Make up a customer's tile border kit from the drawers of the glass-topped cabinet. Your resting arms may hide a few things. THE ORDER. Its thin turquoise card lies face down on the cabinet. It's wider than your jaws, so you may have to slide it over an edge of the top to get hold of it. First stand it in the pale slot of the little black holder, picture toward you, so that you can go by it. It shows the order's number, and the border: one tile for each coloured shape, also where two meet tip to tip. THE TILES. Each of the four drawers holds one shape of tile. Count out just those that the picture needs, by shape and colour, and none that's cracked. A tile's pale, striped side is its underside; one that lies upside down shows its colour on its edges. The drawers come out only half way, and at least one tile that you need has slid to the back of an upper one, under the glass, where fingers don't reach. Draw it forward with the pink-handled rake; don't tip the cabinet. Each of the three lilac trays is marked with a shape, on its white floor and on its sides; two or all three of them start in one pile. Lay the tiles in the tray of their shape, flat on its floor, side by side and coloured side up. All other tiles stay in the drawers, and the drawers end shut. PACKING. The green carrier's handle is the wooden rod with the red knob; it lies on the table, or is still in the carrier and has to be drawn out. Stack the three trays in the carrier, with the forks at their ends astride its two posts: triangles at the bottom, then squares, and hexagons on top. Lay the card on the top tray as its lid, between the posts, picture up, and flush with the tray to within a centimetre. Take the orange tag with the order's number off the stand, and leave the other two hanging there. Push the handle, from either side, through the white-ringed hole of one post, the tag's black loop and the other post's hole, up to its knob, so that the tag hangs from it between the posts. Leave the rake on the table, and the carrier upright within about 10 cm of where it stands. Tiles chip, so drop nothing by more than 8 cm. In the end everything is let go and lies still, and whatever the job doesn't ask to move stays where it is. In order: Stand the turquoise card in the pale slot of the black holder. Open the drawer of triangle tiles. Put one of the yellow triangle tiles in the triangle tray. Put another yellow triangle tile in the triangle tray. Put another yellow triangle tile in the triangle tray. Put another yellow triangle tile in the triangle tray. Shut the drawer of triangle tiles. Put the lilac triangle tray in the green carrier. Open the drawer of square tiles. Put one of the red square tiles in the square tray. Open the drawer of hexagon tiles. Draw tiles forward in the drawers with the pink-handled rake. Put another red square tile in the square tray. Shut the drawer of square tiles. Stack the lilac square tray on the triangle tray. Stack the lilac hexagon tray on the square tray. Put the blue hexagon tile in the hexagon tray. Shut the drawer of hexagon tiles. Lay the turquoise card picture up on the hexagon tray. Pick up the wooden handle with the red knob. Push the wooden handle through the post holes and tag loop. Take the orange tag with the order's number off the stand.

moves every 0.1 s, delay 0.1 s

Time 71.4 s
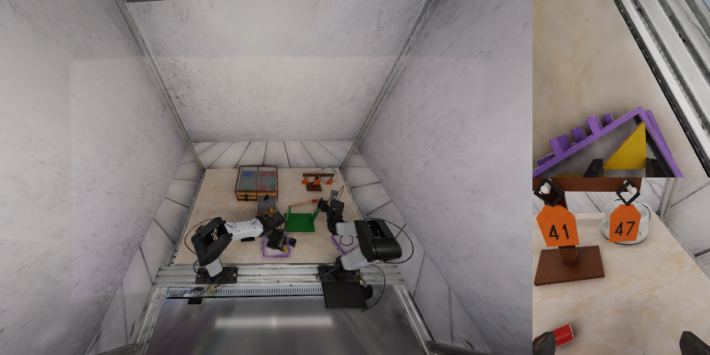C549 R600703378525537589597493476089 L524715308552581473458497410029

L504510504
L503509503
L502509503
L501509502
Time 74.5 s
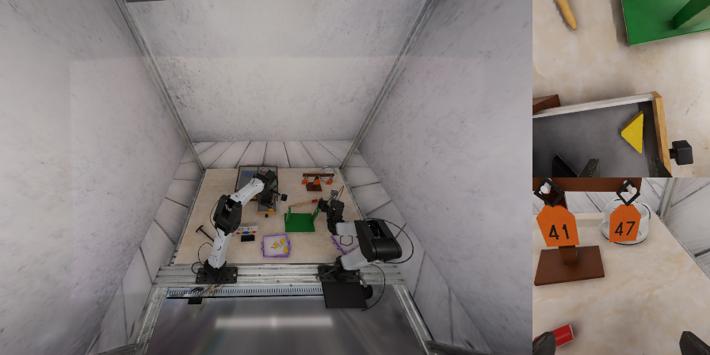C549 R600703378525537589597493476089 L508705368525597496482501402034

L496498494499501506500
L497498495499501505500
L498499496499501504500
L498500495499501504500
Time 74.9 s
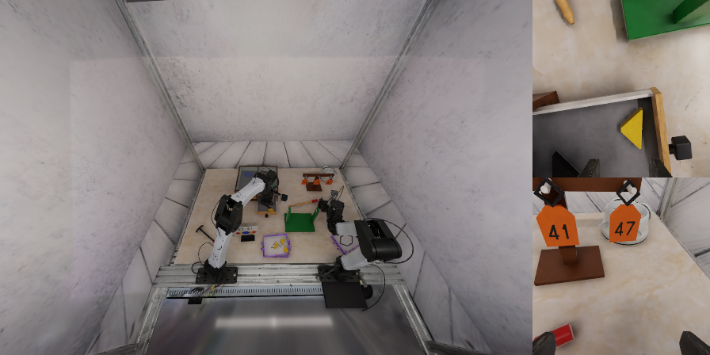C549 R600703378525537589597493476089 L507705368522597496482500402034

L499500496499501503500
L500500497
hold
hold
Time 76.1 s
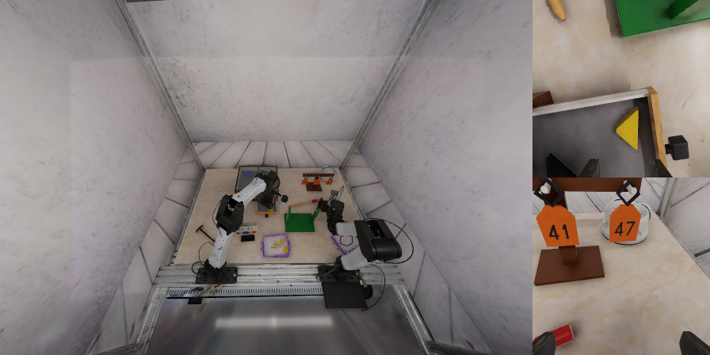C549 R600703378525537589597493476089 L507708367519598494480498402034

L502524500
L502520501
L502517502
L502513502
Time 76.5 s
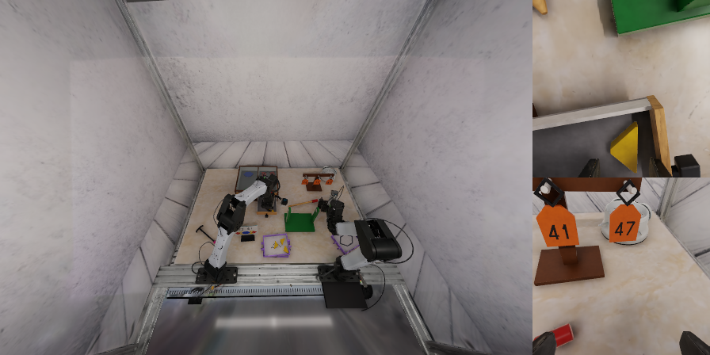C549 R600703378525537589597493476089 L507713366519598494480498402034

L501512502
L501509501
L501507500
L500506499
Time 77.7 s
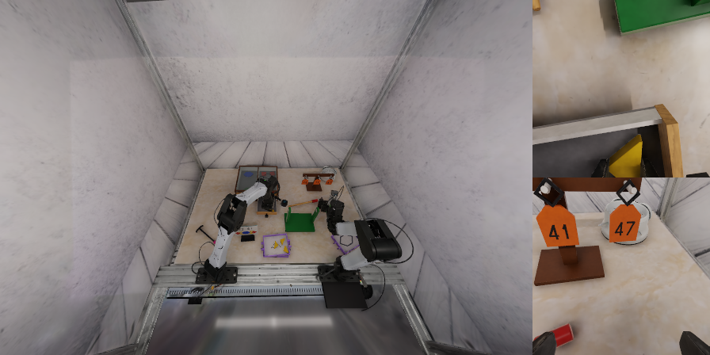C549 R600703378525537589597493476089 L508716367519598495480498402020

L500499500500500500492
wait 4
L500493500
L499487500
L499479500
L499472501
L491466489500502495490
L482463477499504492490
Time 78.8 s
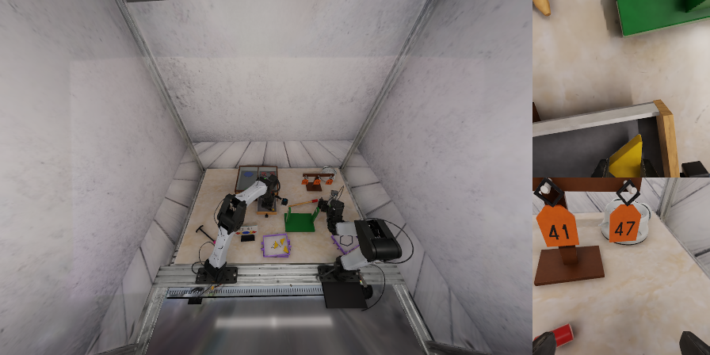C549 R600703378525537589597493476089 L508712367519598495480499402020

L477456459500506489490
L480446454505508486490
L488447441507511488490
L498452442512512489490
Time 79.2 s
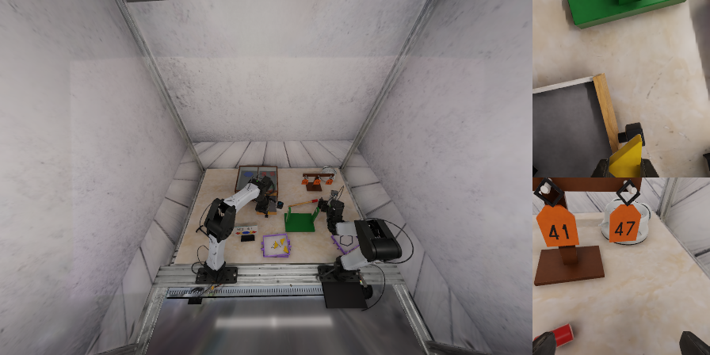C549 R600703378525537589597493476089 L499701352525597495475501403020

L512468441512516492490
L518482440510518496490
L519501446505519502490
L515516450502519507490
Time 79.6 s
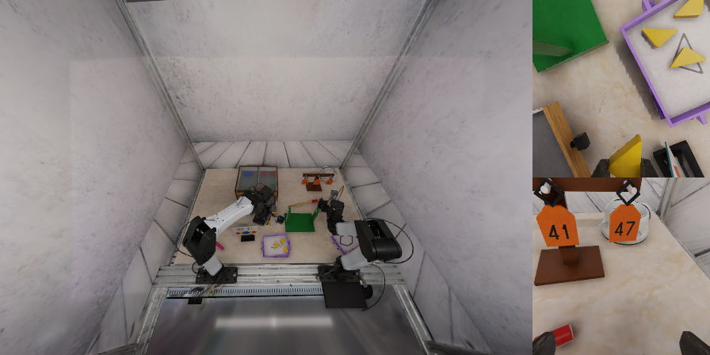C549 R600703378525537589597493476089 L504695330529596497456510411020

L509529461499517509490
L504538467496517510490
L500535481496513508490
L499528489497509505490
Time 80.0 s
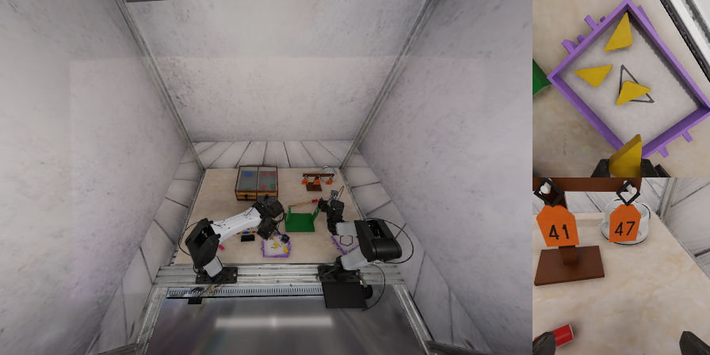C549 R600703378525537589597493476089 L506706317516598487440500420020

L500513496499506501490
L501503499501504499490
L502500500501503499490
hold
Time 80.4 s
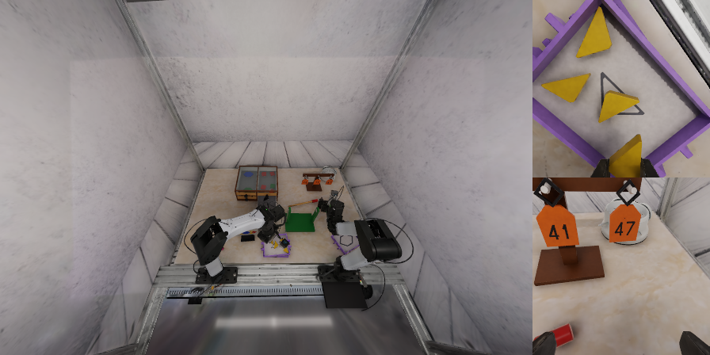C549 R600703378525537589597493476089 L506709316515598486438498422020

hold
hold
hold
L499504500
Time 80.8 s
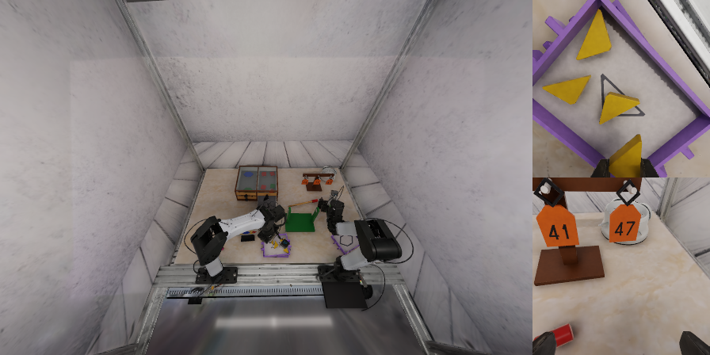C549 R600703378525537589597493476089 L506709316515598486437499423020

L499509500
L498516499
L499520500
L500520501
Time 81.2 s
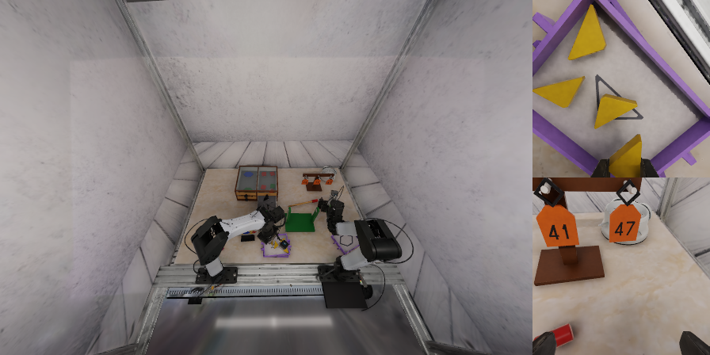C549 R600703378525537589597493476089 L505713315514598485436498423020

L502517502
L503511503
L503507503
L503504503
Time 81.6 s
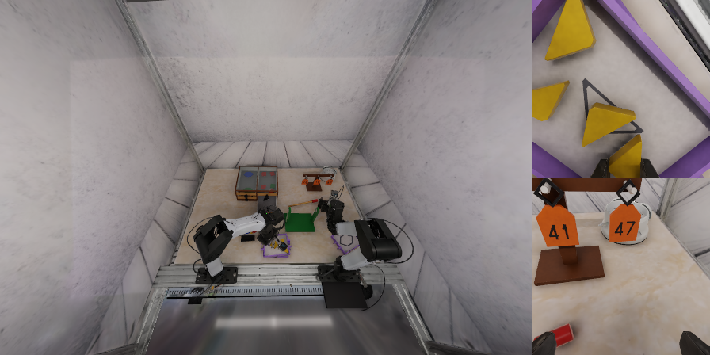C549 R600703378525537589597493476089 L506717315514598486436498423020

L501502502
L500502501
hold
L499502500500499500514
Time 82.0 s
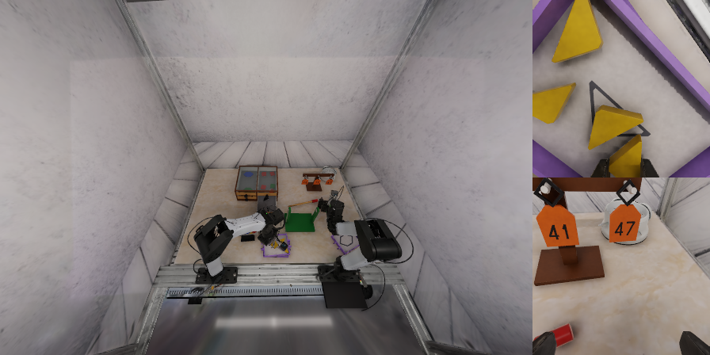C549 R600703378525537589597493476089 L506718316515598486436499423020

L499501500500499500512
L499501500500499500508
hold
hold
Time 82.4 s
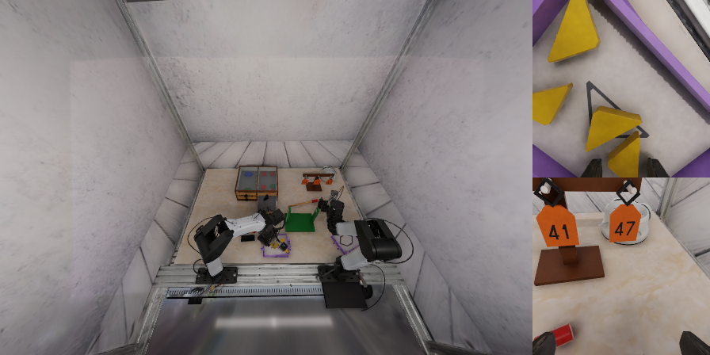C549 R600703378525537589597493476089 L506718316515598486436499423031

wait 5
L500491500
L500483500
L501471504501491499500
L503459510504483497500
L504454517506472495505
L503455520507465494505
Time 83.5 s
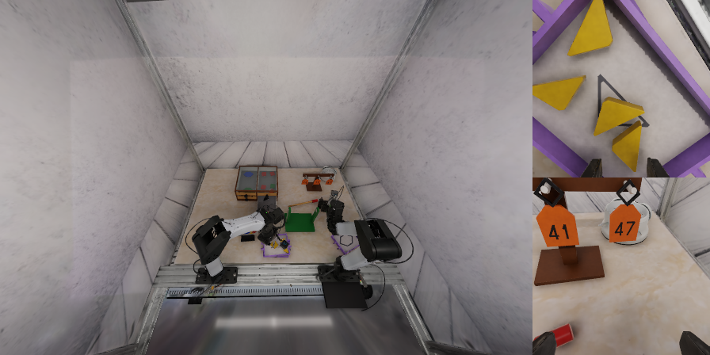C549 R600703378525537589597493476089 L507711317518598490445502416033

L499462524505459495507
L497467527504456495500
L495471530503454494505
L495472531503453493500
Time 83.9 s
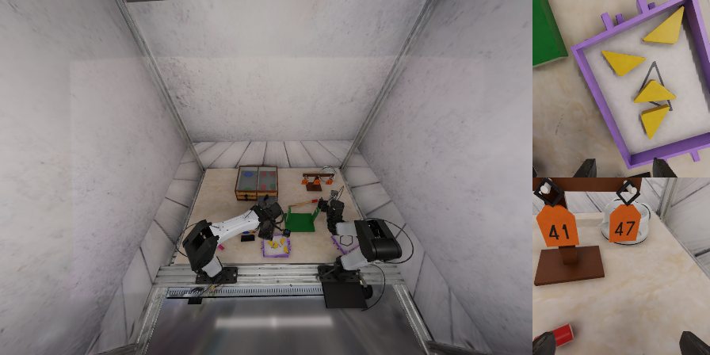C549 R600703378525537589597493476089 L506703324522598502482506402041

L495474533503453492505
L496475535504453491500
L497479536504453491506
L498482537504453490500
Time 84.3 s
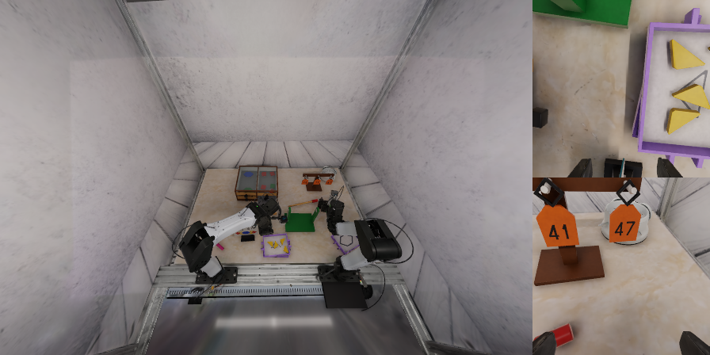C549 R600703378525537589597493476089 L502701331520597512527506404048

L500487538505453490505
L502492539505453490500
R490492506499494499495 L503500539504453492500
R481485511497488498495 L504506539504452493500
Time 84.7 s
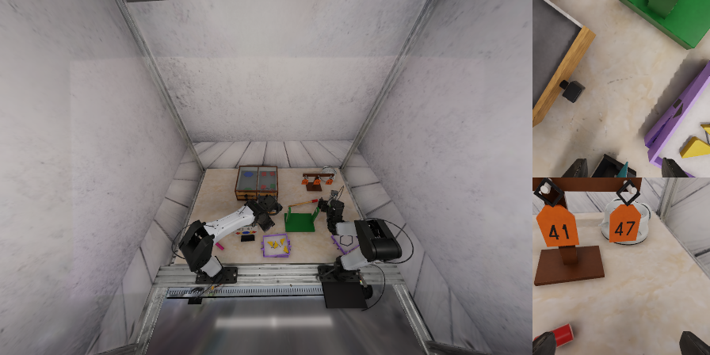C549 R599703378524538589597492477086 L501702340517596522570504429052

R465470519493479497488 L504512537504452493500
R451459523490472496491 L503514535505452493500
R439458517485469494487 L502517532506451493500
R435468505480469491491 L502519530506451493500
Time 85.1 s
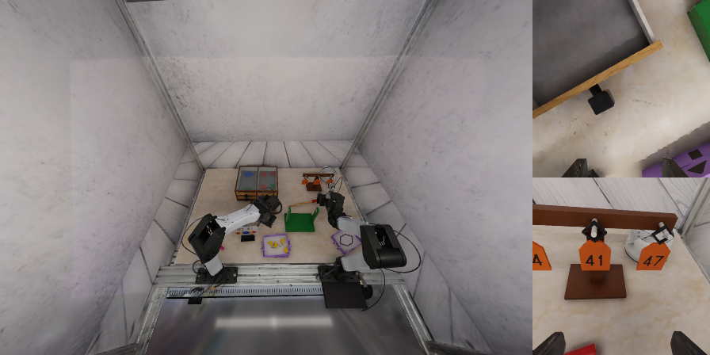C549 R589688387508538592599489497073 L501709346508596526592503461052

R434481488476471488487 L503513528507461494500
R437486476476473486491 L504507527507470495500
R442486464479473486488 L505498527507482495500
R446483456482473486492 L504494527507489496500
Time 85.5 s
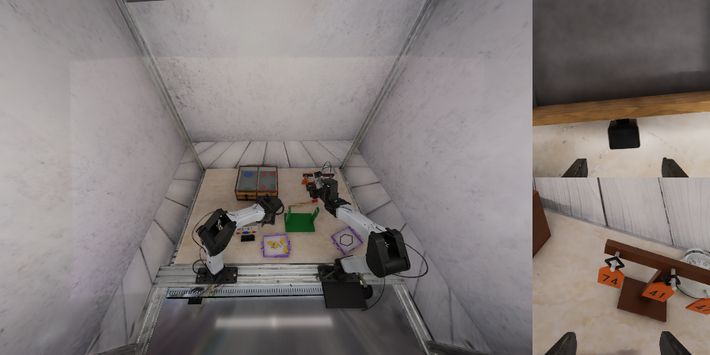C549 R567677386487553584594479528057 L501715350501596529600501492052

R451482449485473487488 L503493534509493498500
R452481445487472487492 L503494541510496499500
R456485441488473488489 L503495548512497500500
R459488439488473488493 L503494553514499500500
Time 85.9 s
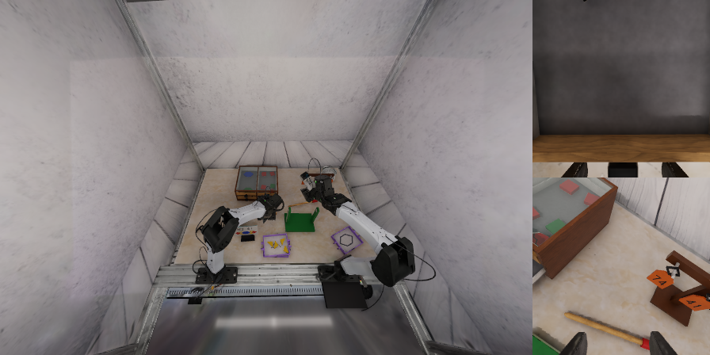C549 R550668372472563572579473555043 L501716358501594533600499498052

R464495439489475488490 L503492557517500500500
R468499441490476488494 L503490563519499500500
R472506443491478489492 L503488564520499500500
R474509446492479489494 L503486564520499500500
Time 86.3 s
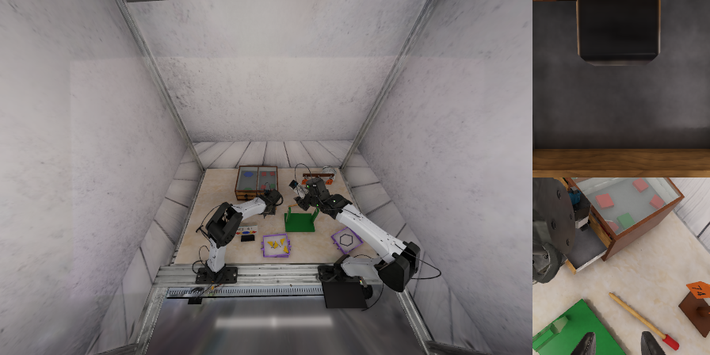C549 R538667356463573558559471575032 L501718369502592539600499497052

R476513448493480490492 L503485558519499499500
R478514451494481491495 L503485555518499499500
R480518454494483491500 L504484556518499498500
R482524455493484491500 L504484557518499497500
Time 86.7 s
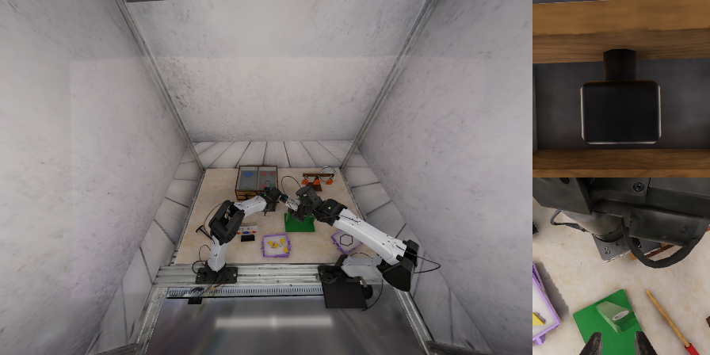C549 R528671341458579544539472588025 L501718373500591542600502496052

R483532454491484491500 L503483553518498496500
R484539454489485490500 L503483550517498496500
R483545452487484490500 L502483549517497495500
R481549449485484491500 L502483549517497495500
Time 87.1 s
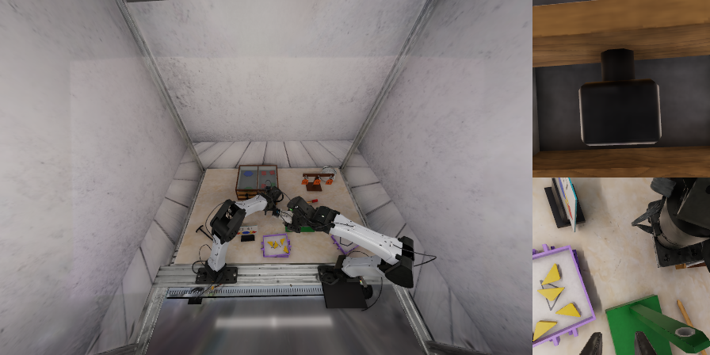C549 R521680327457585531521475595025 L502718375499590543600503495052

R480552447484484492500 L502483548516497495500
R478552447484485495500 L502483548516497495500
R479550449485486498500 L502483548517497495500
R481547451485486500500 L502483548517497495500
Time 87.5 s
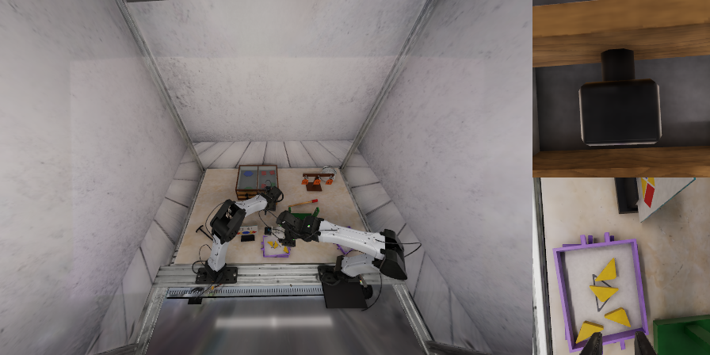C549 R514698310461592510500490599025 L502718375499590543600503495052

R485535461488489501500 L502483548516497495500
R487525471491492502500 L502483548516497495500
R491513482494496502500 L502483548517497495500
R496507488495498501500 L502483548517497495500
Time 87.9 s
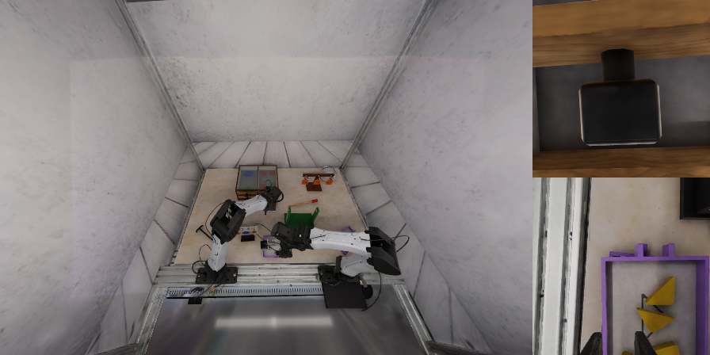C549 R511705303460592501492496600025 L502718375499590543600503495052

R500505492496499500500 L502483548516497495500
R502506492496499498500 L502483548516497495500
R503507492496499498500 L502483548517497495500
R504507492496499497500 L502483548517497495500
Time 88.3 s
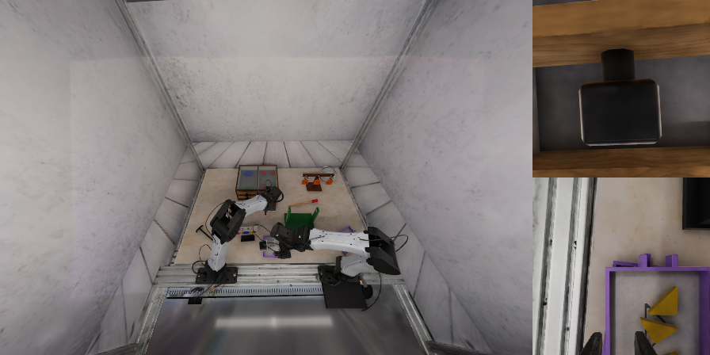C549 R509705303458591500492496600025 L502718375499590543600503495052

R504506493497499497500 L502483548516497495500
R504505495498500498500 L502483548516497495500
R504503497 L502483548516497495500
R504502498 L502483548516497495500
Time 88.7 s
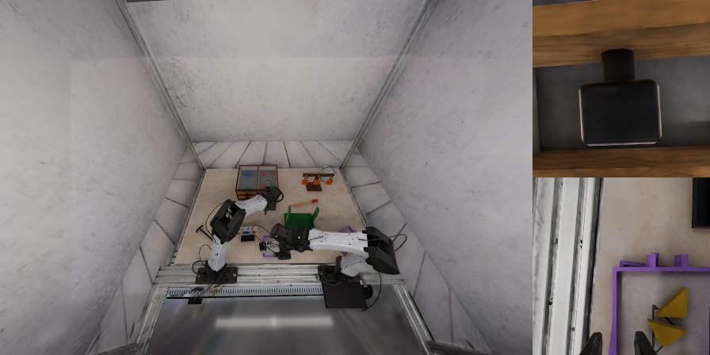C549 R510706301459591498492499600025 L502718375499590543600503495052

L502483548517497495500
L502483548517497495500
L502483548516497495500
L502483548516497495500
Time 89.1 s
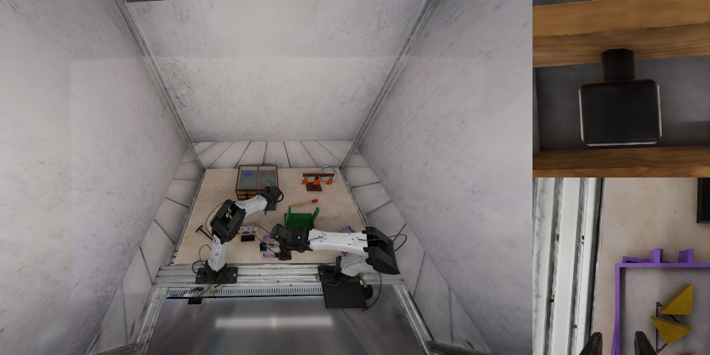C549 R511707301460592497492499600025 L502718375499590543600503495052

L502483548517497495500
L502484542515498496500
L502486535513498497500
L501488523509498498500
L501490512506499498500
L500492502504499499500
L499494491502500500500
L500492493509501499500
L502486498518502497500
L508477506527503494500
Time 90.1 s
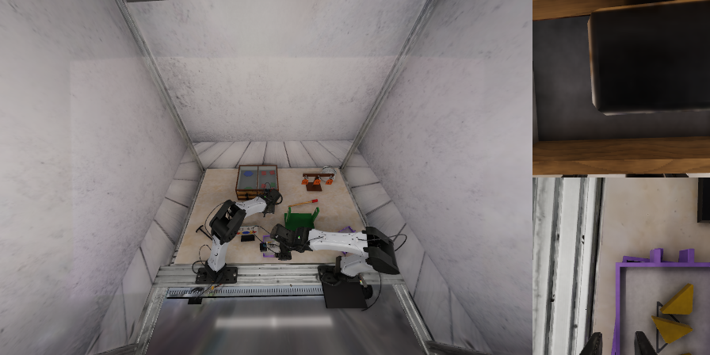C549 R511707301460592497492499600025 L499722370498590543600505495052

L512471514533503492500
L513468521533503492500
L513467524532502492500
L513467530527501493500
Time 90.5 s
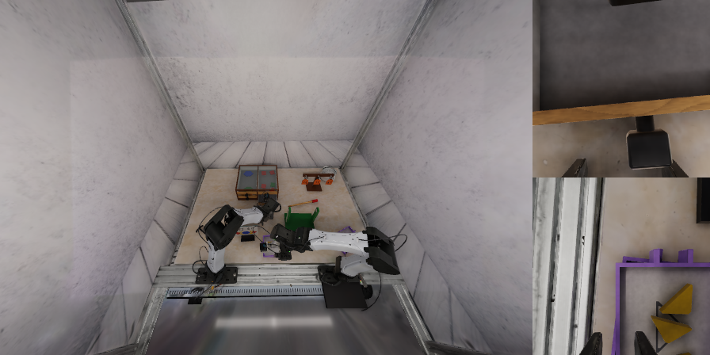C549 R511706301460592498492499600025 L499722369503579561600503491052

L512468533523501494500
L510469538518500495500
L506476539514500497500
L504482539511499498500
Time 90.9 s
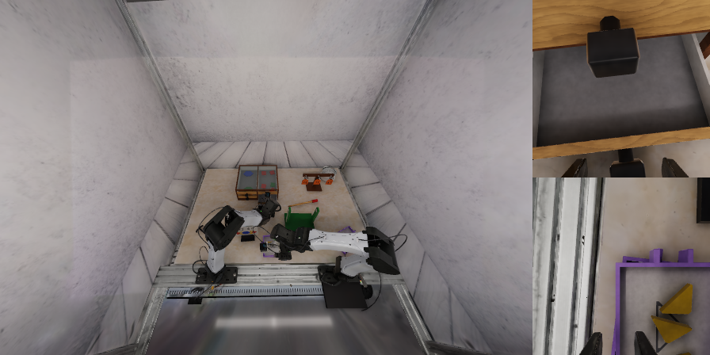C549 R511706301460592498492499600025 L502718375508570571599499489052

L503485540509499499500
L504485538509499498500
L504485536508500498500
L504485531508500498500
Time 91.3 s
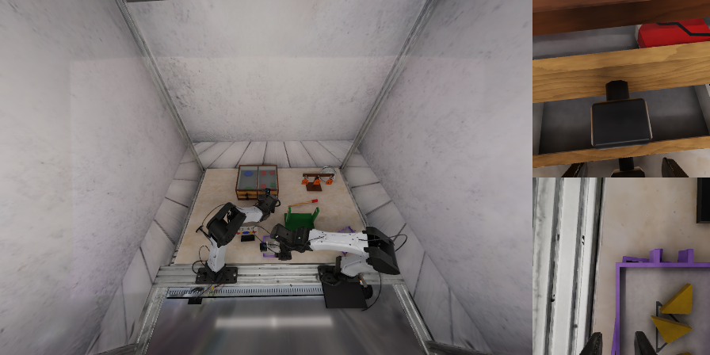C549 R511706301460592498492499600025 L502718383507568573599500490052

L504485526508500498500
L504485521507500498500
L504485518507500498500
L504485517507500498500
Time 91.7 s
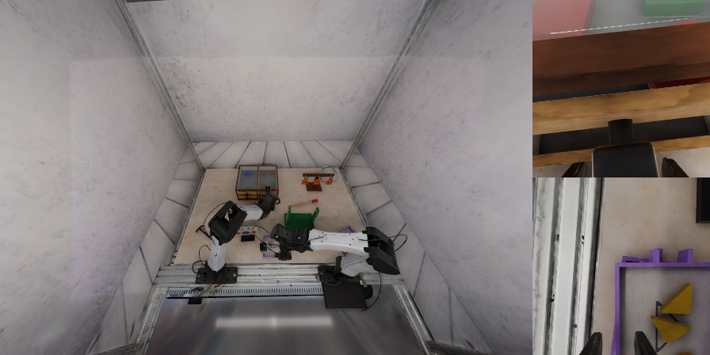C549 R511706301460592498492499600025 L502718385508567573599500489052

L504485516507500498500
L504485516507500498500
L504485516507499498500
L504485515506499497500
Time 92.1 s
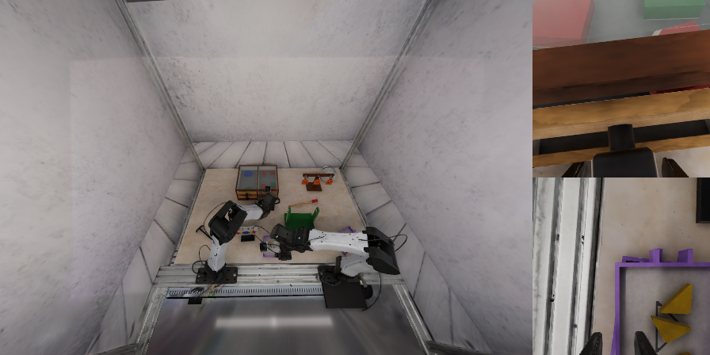C549 R511706301460592498492499600025 L502718386508567574599501489052

L503487512506499498500
L502490508504500498500
L501494504
L501496502
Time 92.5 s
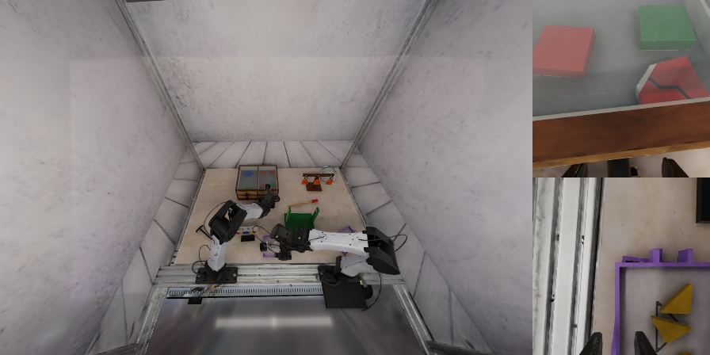C549 R511706301460592498492499600025 L503715389509564576599499489052

L500496502
R499506500 L500496502
R498511499 L500496502
R497519499 L500496502
R495524499 L500496502
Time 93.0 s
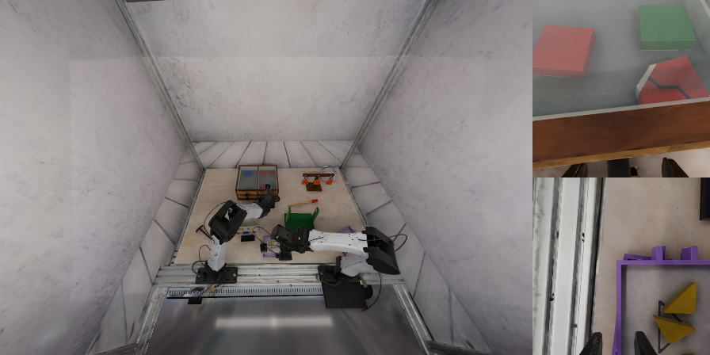C549 R511708300460592498491499600025 L503715389509564576599499489052

R495526501 L500496502
R494526501 L500496502
R493518502 L500496502
R493513503 L500496502
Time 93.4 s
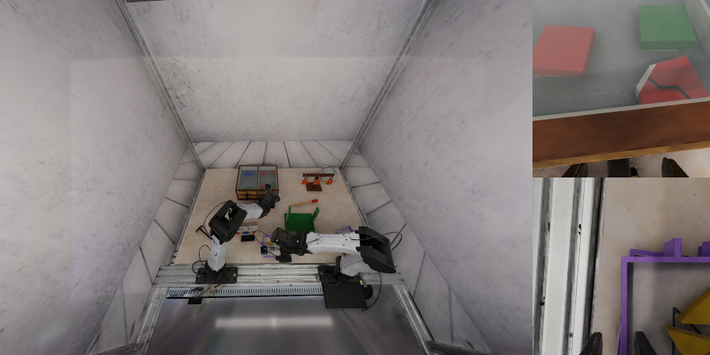C549 R512716300461592497491499600025 L503715389509564576599499489052

R494508503 L500496502
R495506502 L500496502
R497506501 L501496502
R498506501 L501496502
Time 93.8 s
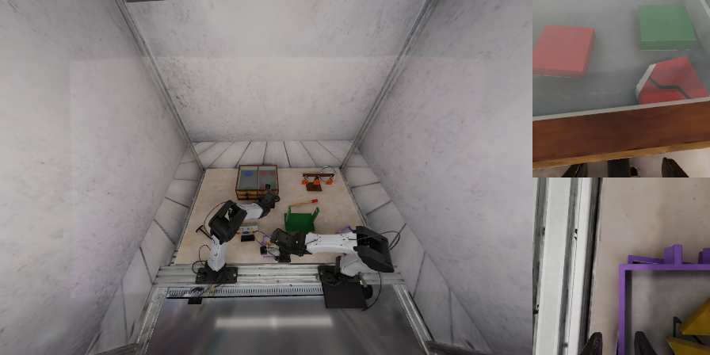C549 R510716300459591498491498600025 L503715389509564576599499489052

R499507501 L500496502
R499507501 L500496502
R499506501499500499476 L500496502
R500503501499500499476 L500496502
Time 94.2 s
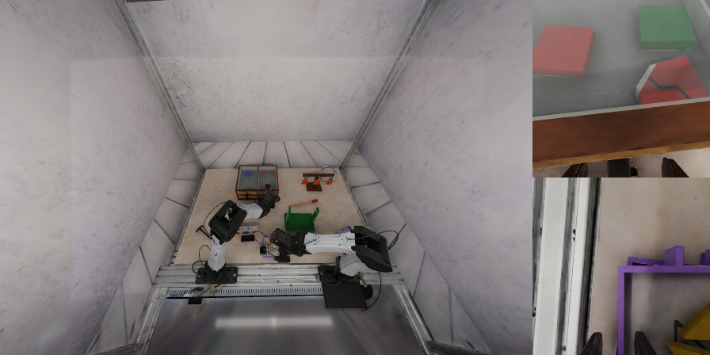C549 R510718300460592498491499600007 L503715389509564576599499489052

R500501501499500500491 L500496502
R500500500 L500496502
L500496502
L500496502
L500496502
L500496502
R500493499 L500492496
R500487499 L499487490
R500477499 L495478478
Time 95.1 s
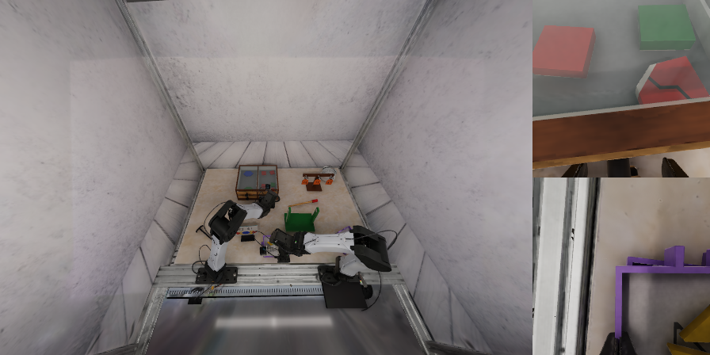C549 R510717300460592497491499600004 L503715389509564576599499489052

R500468501 L491468467499501498500
R501461504 L482458459495499497494
R502455508502501503497 L478456454489499497494
R504455510503501503497 L489476468483495501490
